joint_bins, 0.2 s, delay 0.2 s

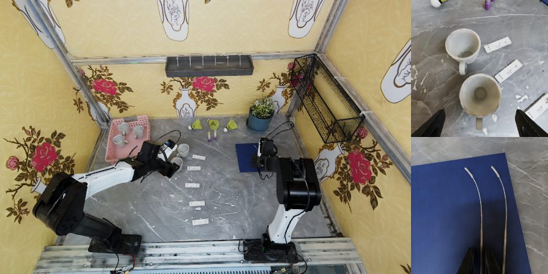R joints -1 104 48 0 1 3, 407 -314 18, 57 -3 -82, -7 -100 -1, 14. L joints -26 86 44 -8 6 7, 335 120 94, 54 -38 -75, -57 -82 0, 83. Camera -141 -87 878, 63 5 -77, 5 -100 -3

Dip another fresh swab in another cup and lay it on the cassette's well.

128 128 128 129 128 128 0 127 142 131 138 128 129 230
